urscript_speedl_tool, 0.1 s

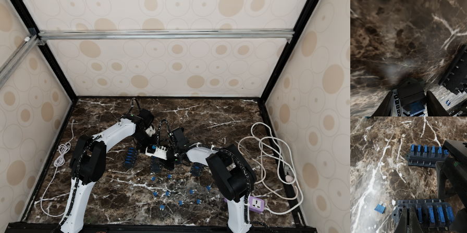R -98 871 416, -76 65 1, 2 1 100, 4. L -107 899 485, 40 91 -12, 92 -40 2, 44. Camera 929, -1 79 62, 100 1 0

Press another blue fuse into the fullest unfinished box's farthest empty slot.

speedl(in_tool([-0.003, 0.005, 0.002, 0.00, 0.00, 0.00]), a=5) # right
rq_move(255) # right
speedl(in_tool([0.003, -0.005, 0.000, 0.00, 0.00, 0.00]), a=5) # left
rq_move(152) # left
